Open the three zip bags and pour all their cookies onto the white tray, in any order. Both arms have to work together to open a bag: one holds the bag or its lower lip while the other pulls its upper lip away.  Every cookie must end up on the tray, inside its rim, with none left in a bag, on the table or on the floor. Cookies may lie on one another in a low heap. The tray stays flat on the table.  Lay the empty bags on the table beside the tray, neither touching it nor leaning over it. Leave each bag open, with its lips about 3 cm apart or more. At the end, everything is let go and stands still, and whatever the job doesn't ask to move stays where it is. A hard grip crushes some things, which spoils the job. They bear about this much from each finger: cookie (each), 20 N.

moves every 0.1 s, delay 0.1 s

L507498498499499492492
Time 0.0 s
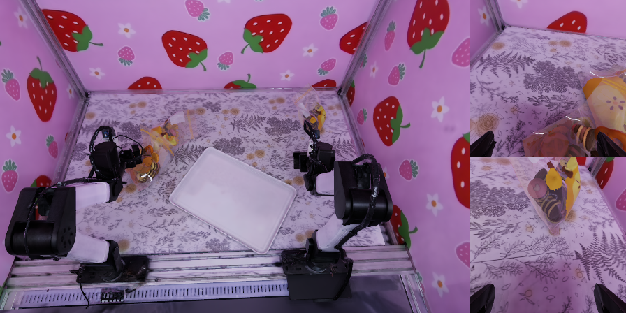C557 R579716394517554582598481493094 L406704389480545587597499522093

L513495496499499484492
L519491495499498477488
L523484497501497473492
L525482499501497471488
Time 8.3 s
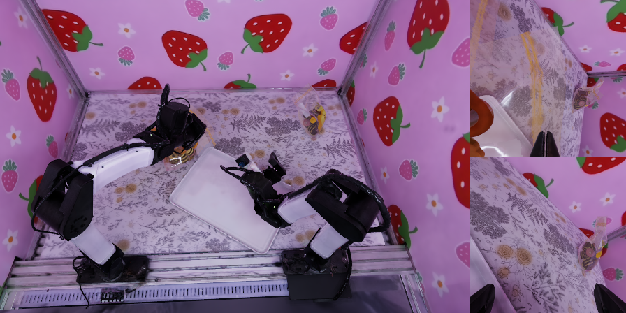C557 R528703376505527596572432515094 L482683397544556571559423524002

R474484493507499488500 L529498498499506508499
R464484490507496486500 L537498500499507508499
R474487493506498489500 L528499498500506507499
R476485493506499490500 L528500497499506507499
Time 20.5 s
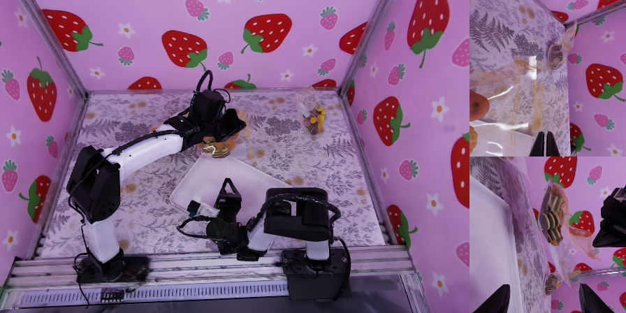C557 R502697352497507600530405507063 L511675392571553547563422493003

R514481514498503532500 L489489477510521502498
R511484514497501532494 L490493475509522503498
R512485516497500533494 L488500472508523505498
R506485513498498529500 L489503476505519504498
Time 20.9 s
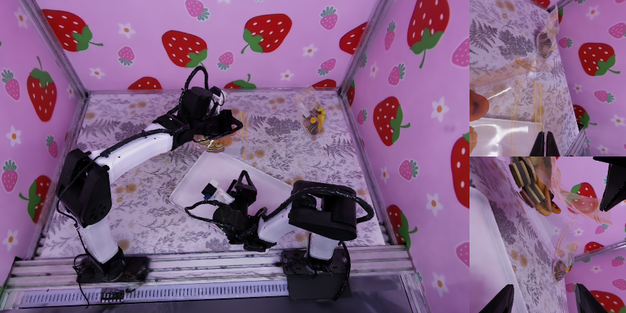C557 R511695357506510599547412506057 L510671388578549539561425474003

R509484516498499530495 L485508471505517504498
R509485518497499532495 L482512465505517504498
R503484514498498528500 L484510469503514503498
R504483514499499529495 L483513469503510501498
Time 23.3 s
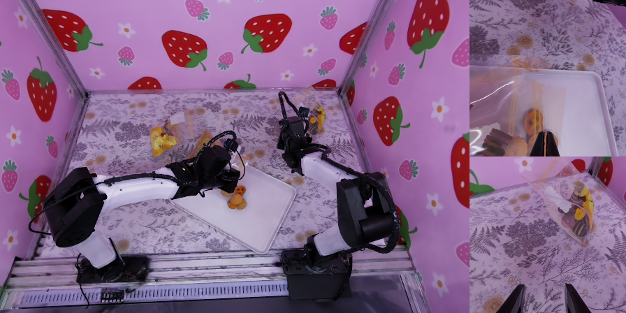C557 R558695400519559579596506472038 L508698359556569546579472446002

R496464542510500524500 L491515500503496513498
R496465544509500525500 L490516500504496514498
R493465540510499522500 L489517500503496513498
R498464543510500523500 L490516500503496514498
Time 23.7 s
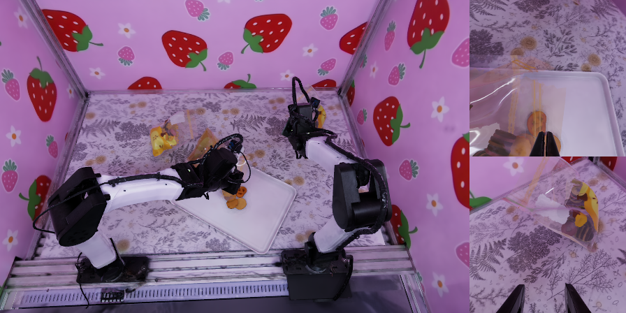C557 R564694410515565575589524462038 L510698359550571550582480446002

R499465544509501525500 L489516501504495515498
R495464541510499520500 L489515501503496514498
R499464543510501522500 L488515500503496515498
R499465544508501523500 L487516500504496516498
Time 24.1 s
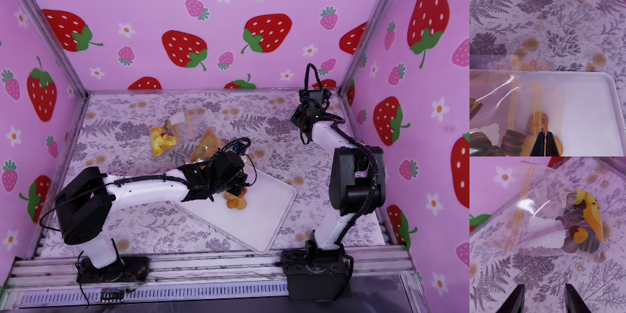C557 R568694417510570571581536453038 L511698359545572553584487447002

R496465541510499520500 L487515500503496514499
R499465541510500520500 L487517499503496515499
R497467536509500520500 L485518499502496515499
R497464541510500519500 L486518499502496515499
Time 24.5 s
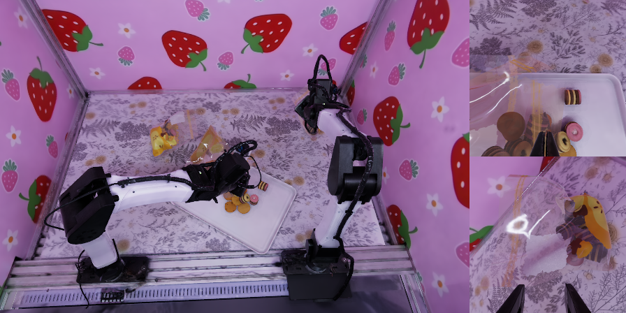C557 R572694425505573568571546446038 L512697359541571557585493448002

R494465533511498514500 L485519498502495517499
R489467523511496510500 L485519497503495518499
R486468518512494507500 L486518497504495519498
R486466520513494505500 L484518497504494520498
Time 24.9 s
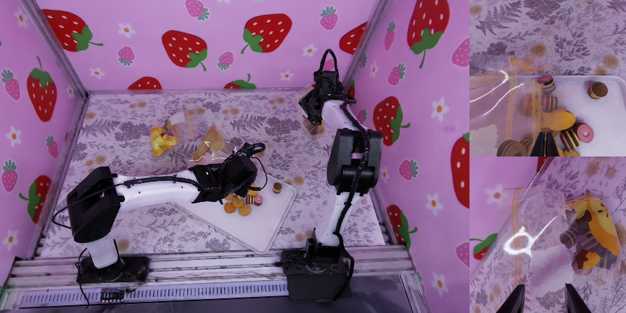C557 R574694429500575566563551441038 L513697359534571562586502450002

R488464521514494504500 L484518497505494522498
R489464522514495503500 L483517498505493522498
R490467520513495502500 L483517497505493523498
R493475516511496501500 L482517496506493524498
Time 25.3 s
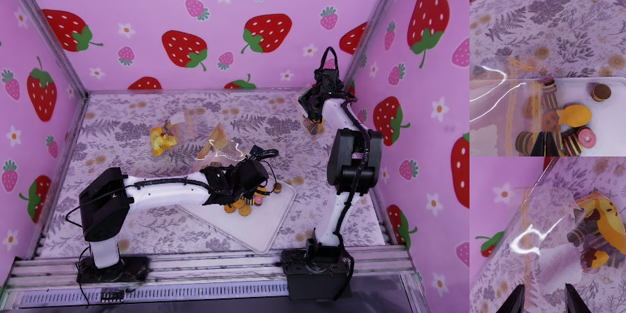C557 R572689431496572569563555445038 L516696359525570567586515452002

R496483511508498501500 L482517496506493524498
R498488506506499500500 L481517496506493523498
R499492504504500500500 L479517497504493521498
R500494501 L479516497505493521498
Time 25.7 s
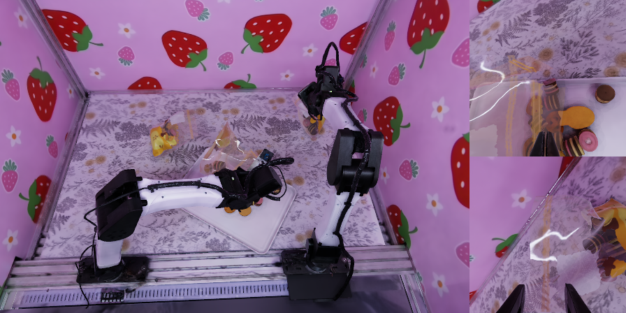C557 R571686434494568573563560450038 L519695358516568572585527455002

R501497499 L480515497505493521498
R501498498 L482515497505493521498
R501499498 L479516497503494518498
R500499498 L476517499502495516498
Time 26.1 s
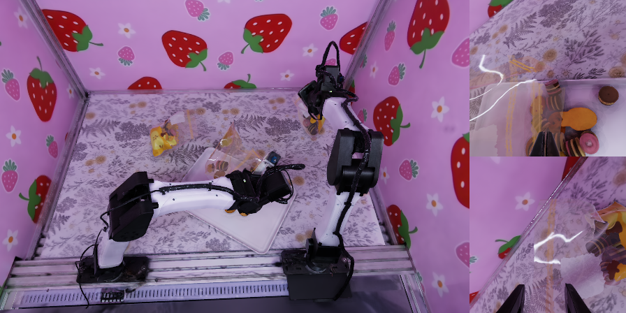C557 R571686435494567574563560451038 L521695357509566575584535459002

R500499498 L474517499501495514498
R500499498 L476516500501496513498
R500499498 L478516500501496512498
R500499498 L479516499500496512498
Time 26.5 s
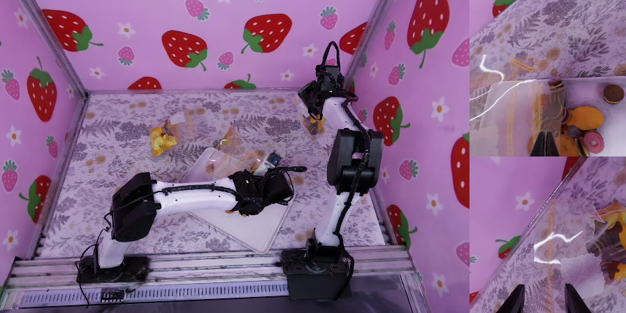C557 R571685435494567574563560451038 L519695357506565576584538461002

R500500498 L480516499500497511498
R500501498 L484514498499498510498
R500503498 L488509498499499507498
R500503498 L492506498499500504498
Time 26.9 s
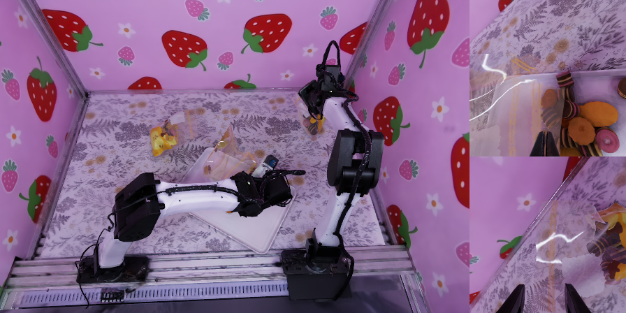C557 R571685434494566575563561451038 L516698357499565576581544463002

R500502499 L496504499
L498502499
hold
L502498500
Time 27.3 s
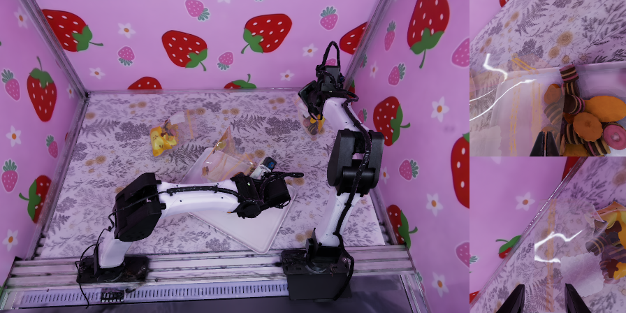C557 R571685434494567574563560451038 L514699356497566575580546463002

L501498500
L501498500
L502498500
L502498500
L502498500
L502498500
L502498500
R500509512 L508494496499500497498
R500518523500502500500 L514490491498501496498
R500523529 L519481488496502493498
R500530532 L521476485493502490498
R498530528 L500480488490501488498
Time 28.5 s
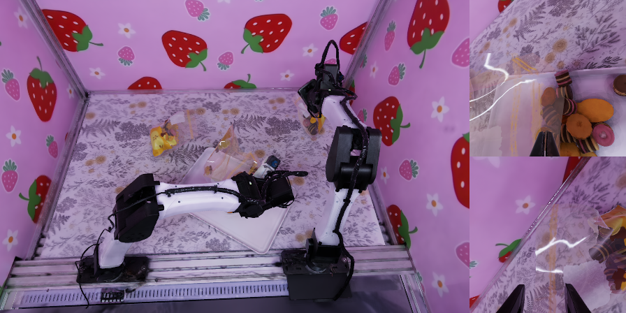C557 R572689439495567574562560449038 L519694355503566575582541461002

R497524526 L479482491487500487498
R497515521 L475486493489500490498
R497510515 L472481498490499487498
R497508511 L471483500490498486498
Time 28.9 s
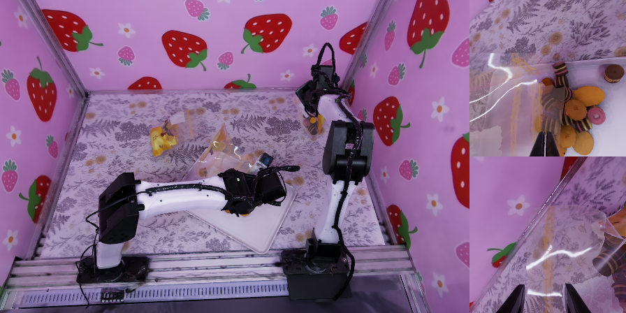C557 R571693443495568574561560449038 L512689352509573568585530457002

R497508510 L462490498489499488498
R497509509 L475491499491499490498
R497509509 L477489499492500488498
R497510507 L475491498491500488498
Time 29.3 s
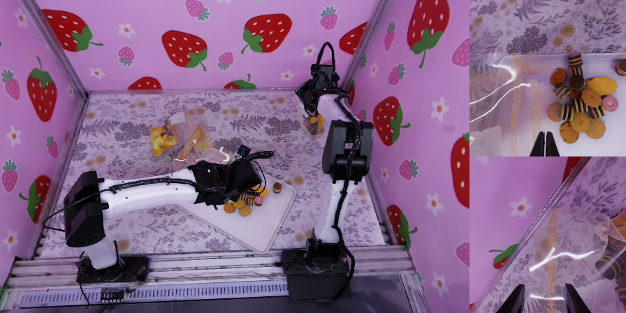C557 R571693444495567574562560449038 L501688352512577563588520458002

R499507504 L464493497489501488498
R500502502 L475489500492500490498
R501498501 L477488499493501489498
R501497501 L475492498492502489498
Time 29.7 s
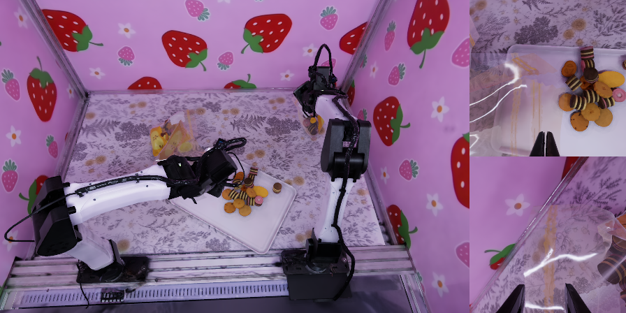C557 R570696445495567574562560449038 L489685353518580558591509459002

L465496496490502489498
L474493498492501490498
L477493497493502489498
L475498495491503490498
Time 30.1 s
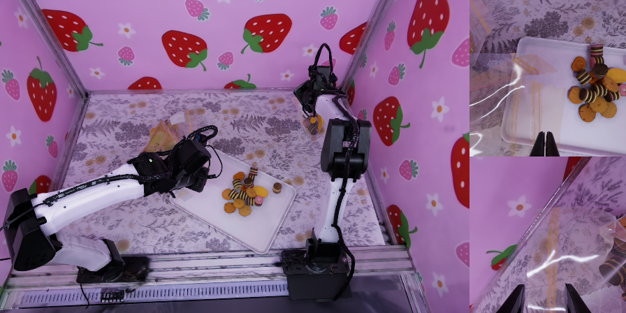C557 R571695446496567574562560450038 L478683353524581553592498462002

L465502495490502489498
L476498496492502491498
L478500493493504490498
L477504493492505490498
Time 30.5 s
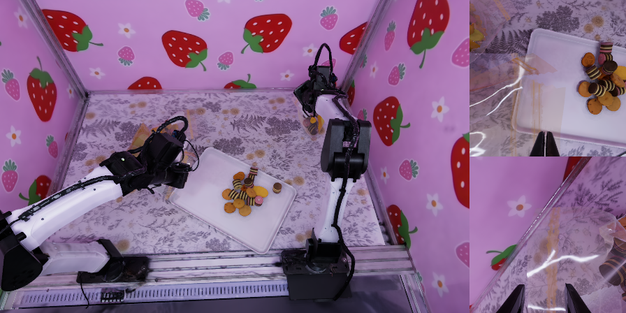C557 R571695446496567574562560450038 L466683353530582548593487465002

L466508495490503488498
L478502496493504490498
L483504493494506489498
L482509492493507489498
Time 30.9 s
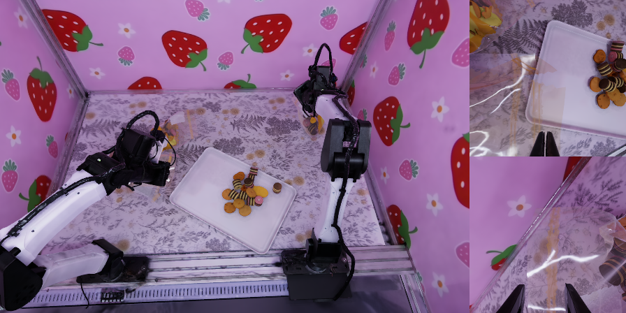C557 R571695446496567574562560450038 L454686354535583543592478469002

L471514494492504488498
L483507494495505490498
L488508492496507489498
L488512493496507488498
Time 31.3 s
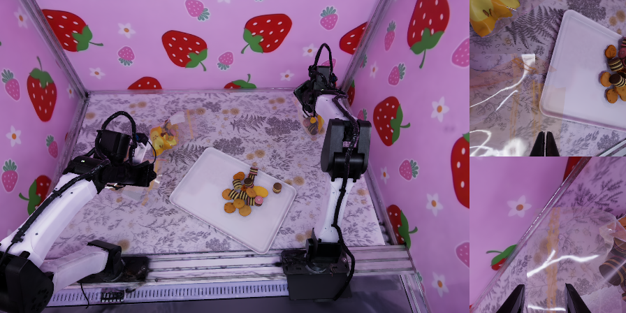C557 R571695446496567574562560450038 L444691353539584538591469473002

L477517495495504487498
L486512495497505489498
L493511495497507489498
L497510496498507489498
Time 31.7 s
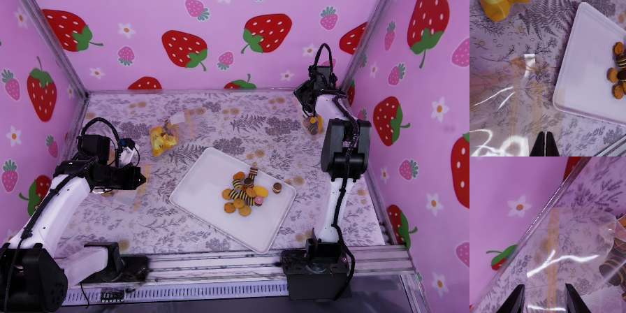C557 R571695446496567574562560450038 L434697353544582536590462477002

L494511497498505490498
L495510497498505491498
L499507497499505491498
L501505497499504491498
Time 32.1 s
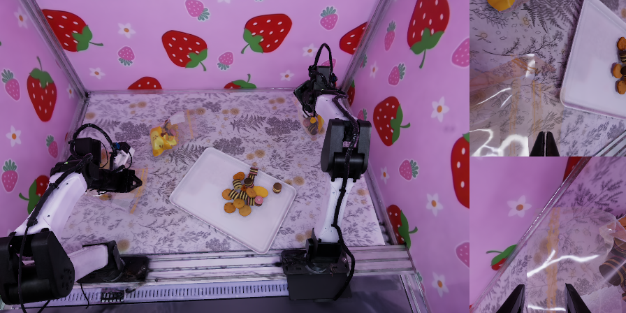C557 R571695446496567574562560450038 L430701352547582533588458479002

L504502497500504492498
L507501498500504493498
L508502498501503494498
L508505498500502494498
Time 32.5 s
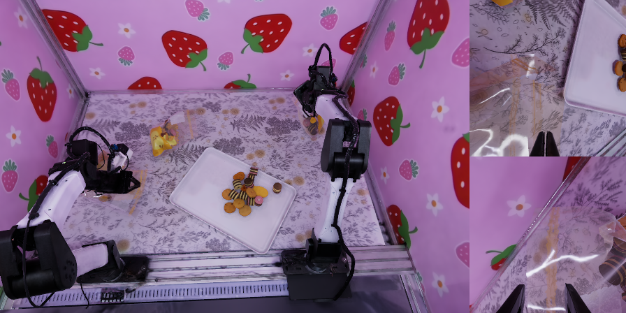C557 R571695446496567574562560449038 L429703352549581532587456477002

L507506499501502494499
L507504501501502494498
L506501502502502494498
L506498502502502494498
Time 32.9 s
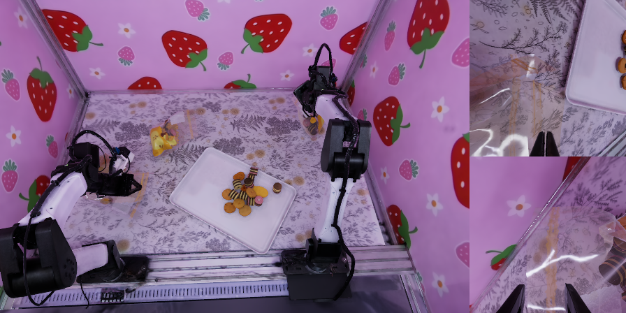C557 R571695446496567574562560449038 L429706351550581531587455477002

L506497502502501494498
L507496501501501494498
L507497501501501494498
L507496500501501494498
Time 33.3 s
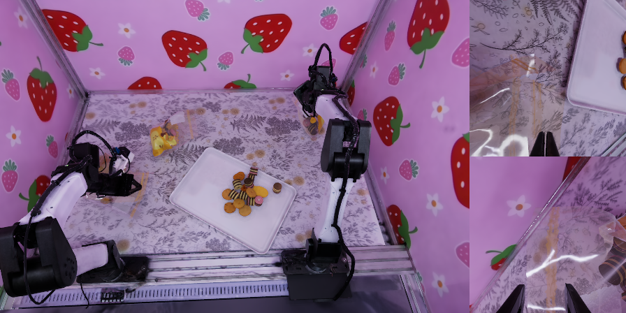C557 R571695446496567574562560449038 L429706352550580531586455477002

L506497500500501495498
L504498500500501497498
L503499500
hold
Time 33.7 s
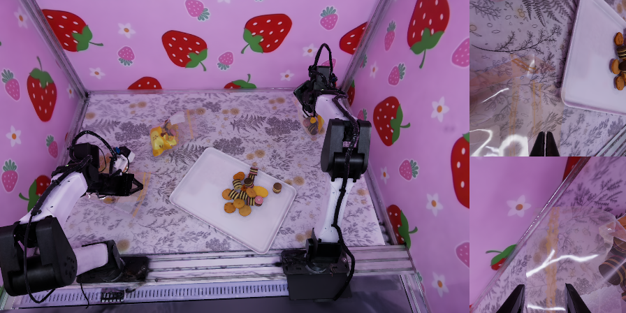C557 R571695446496567574562560449038 L430706352554578531584452476002

hold
hold
hold
R500500500501500501462 L499500500500500500528
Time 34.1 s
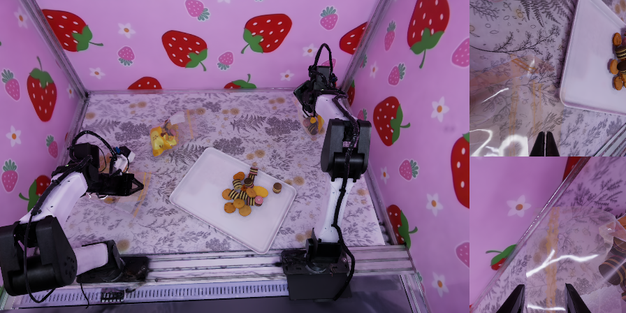C557 R571695446496567574562560449038 L431705352554578531584451476002

R500500500501500501462 L499500500500500500528
R500500500501500500485 L500500500500500500520
hold
hold
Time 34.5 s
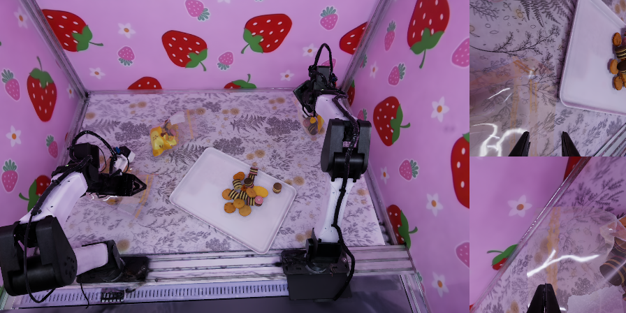C557 R570695446495567574561561450002 L431705352554578531584451476029

hold
R498489498 L493486497
R495478496 L486473493
R485474487498500498499 L490467493502499500500
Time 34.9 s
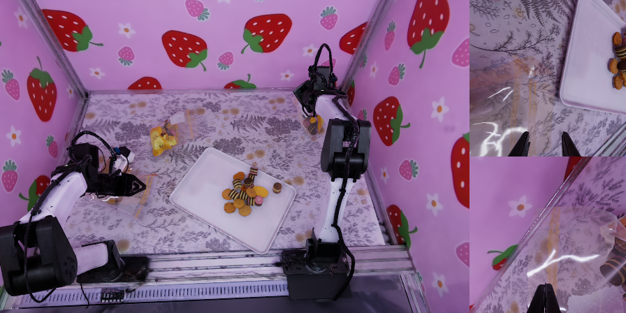C557 R570695446495567574561561450002 L429704351554578531584451477030

R474470478496499497499 L500467493503499499500
R467468475497499496499 L508474491503499498500
R463466473498499495499 L517482494503497497511
R467470472498500494499 L524488500504495496511
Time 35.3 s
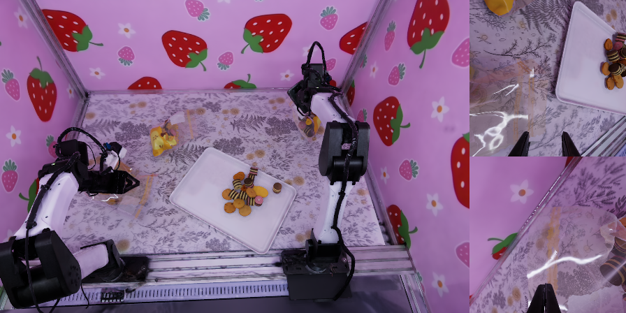C557 R560691439494571570564557448002 L428696350553577536585452476035

R470474471497501493499 L529492503505493495506
R482480478498501494499 L518497505503492496500
R483481478498502494499 L516498509504490497508
R481481476498502494499 L518498513506488498508
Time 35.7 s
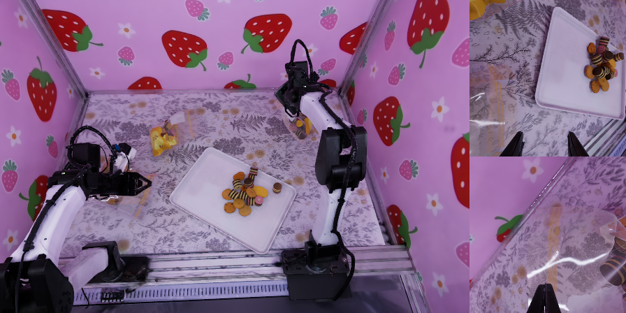C557 R550687432495574567568552448002 L437694350557572540582449475044

R476478472498502493499 L525498512508488498505
R480478477499501495499 L516496513507489498500
R480477477500501495499 L515494518508486497509
R481478476499502494499 L518494520509485497509
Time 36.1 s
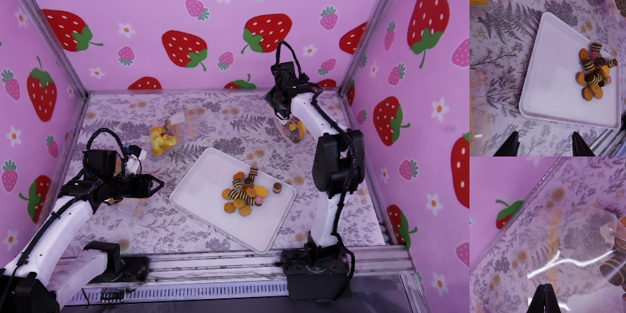C557 R541684425496576565571547448002 L446694350556569546582448476053

R477478472498502493499 L527494518511485497505
R482478478499502494499 L517491518510486497500
R481474478500502495499 L516489523511483496510
R482470479501503494499 L520488525513482495510
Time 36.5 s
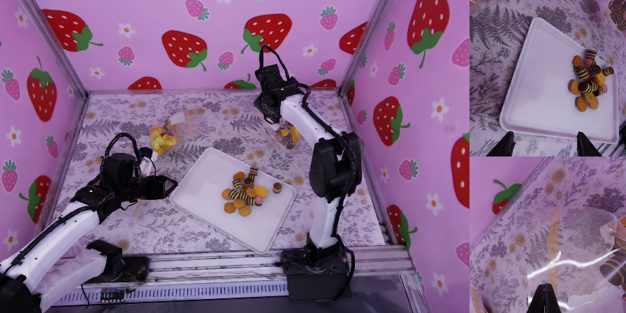C557 R532684417499580560574541447002 L455695352555565552583448478062

R478467475500502493499 L530489522514483494506
R483469480501502494499 L520490521511484494500
R484471478500502495499 L519486525513482493511
R485475476499503494499 L523484526514481492511
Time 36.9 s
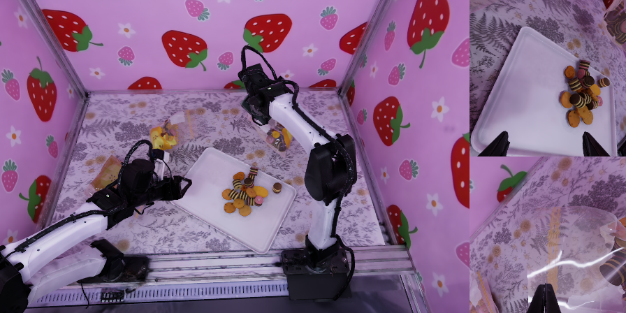C557 R522679411500581559576538447002 L465696354553560560583448479072

R480476472498503492499 L534486523515482492506
R485480478499502493499 L522486520513483493500
R484485478498502492499 L521482522515481491509
R485492477496503491499 L525477522516481489509
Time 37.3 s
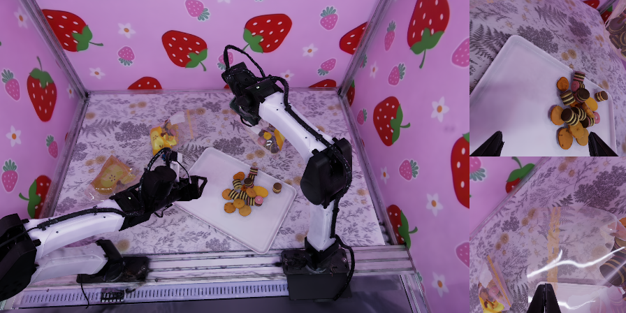C557 R514673404501581559577537448002 L475697355550555566583449480080

R481491474495503490499 L535479520517481489500
R486494479496502491499 L525477518514484489500
R498499486496503492499 L527468519516482487505
R511502493497504492499 L531465517517481485505
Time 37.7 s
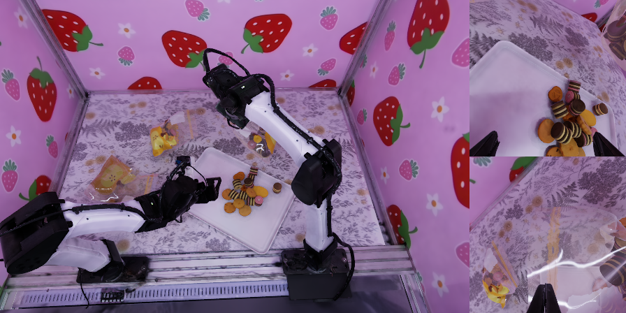C557 R505670397502583556579533449002 L485699357544547576584449483089

R514502499498504492499 L540469513518481486500
R512500500500503493499 L527475511514484488500
R510499502500503494499 L523474510514483487500
R509500501500502495499 L525472508515482487500
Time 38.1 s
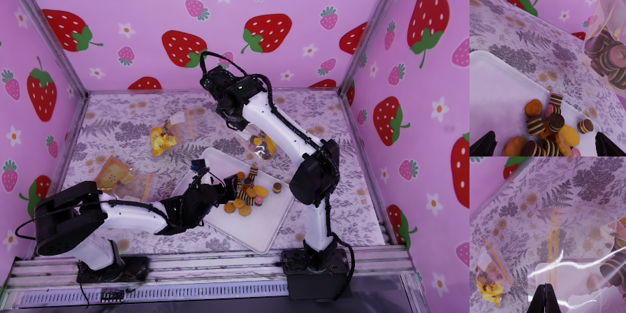C557 R507670396506583555579529446002 L497697358540535585583446484091

R506500501500501496499 L535475505515482487500
R504500500 L525479502512485489500
L521479502512484489500
L523479501513483489500
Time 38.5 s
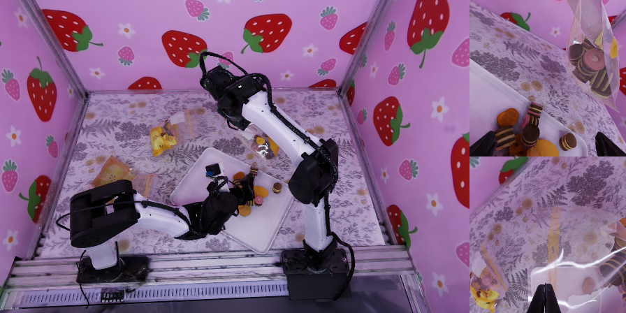C557 R509670396510583555579526445002 L509694357534523591581443484091

L530482500513483489500
L523486497511486492500
L515486498509486492500
L510485500509486493500
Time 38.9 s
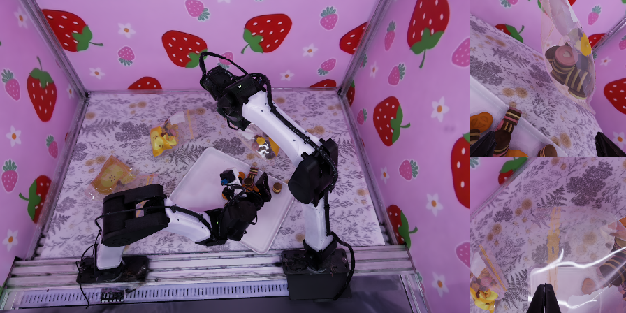C557 R509670396510583555579526445002 L520693356528512595578440485091

L512487500508487493500
L510492497507489495500
L507493497505491496500
L504493498504492496500
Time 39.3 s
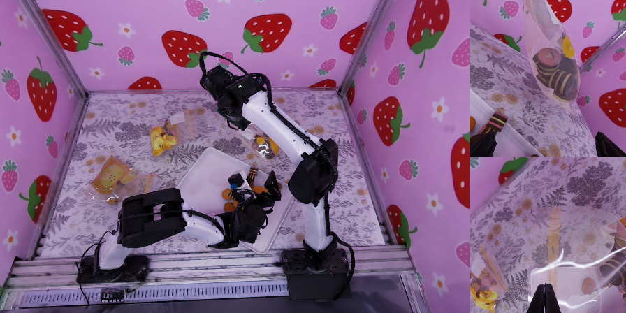C557 R509670396510583555579526445002 L526691356522504598577438486091

L503493499504492496500
L504495499503492497500
L504498498503493498500
L505498497503493498500
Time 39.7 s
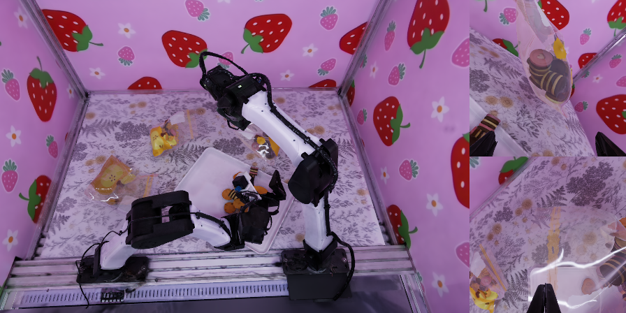C557 R509670396510583555580526446002 L528690356519501598576436486091

L502499497502494498500
L499499498501495499500
L496499499500496499500
L496499500500496499500
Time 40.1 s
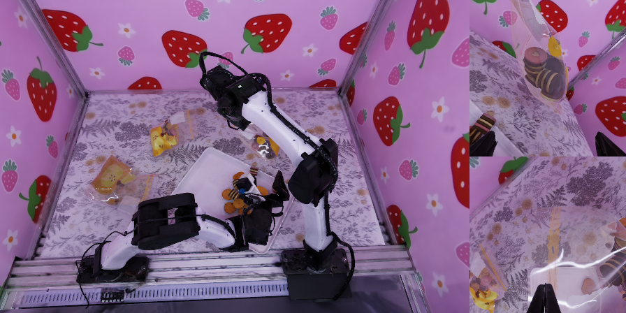C557 R509670396510583555580526446002 L529690355517499599576436486091

L497499499500496499500
L497499499500496499500
L498499499500497499500
hold
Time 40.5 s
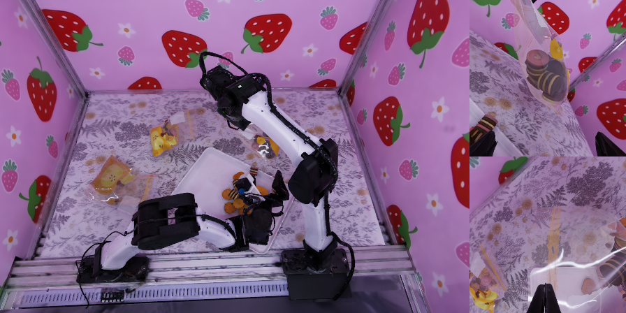C557 R509670396510583555580526446002 L529689355514499599576436488091

L499502500
L500502500
L501502500
hold
